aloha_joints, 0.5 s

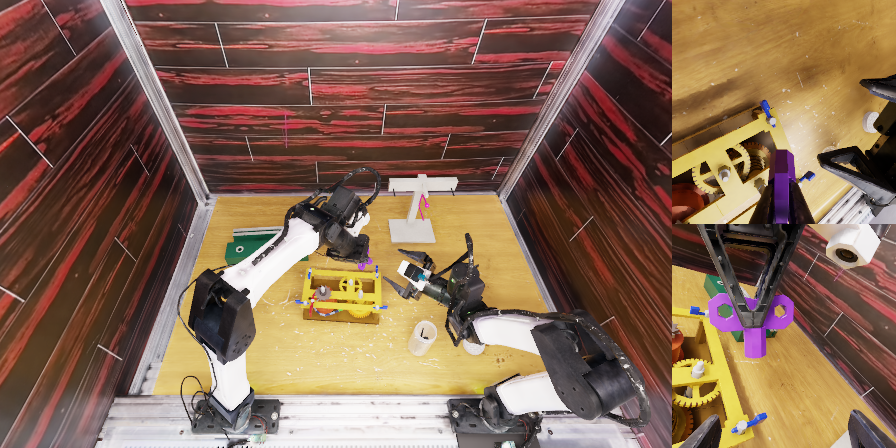R joints 22 82 22 52 -30 -32, 316 -89 171, 62 77 -13, 72 -50 47, 79. L joints -36 105 97 -56 20 -19, 323 -3 197, 13 -52 -84, -41 -80 43, 6. Camera -124 62 885, 63 0 -77, 0 -100 -1
[-0.636, 1.835, 1.691, -0.972, 0.354, -0.327, 0.06, 0.383, 1.439, 0.378, 0.904, -0.515, -0.566, 0.84]

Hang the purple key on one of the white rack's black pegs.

[-0.619, 1.936, 1.709, -0.831, 0.553, -0.109, 0.00, 0.378, 1.431, 0.390, 0.941, -0.542, -0.567, 0.85]
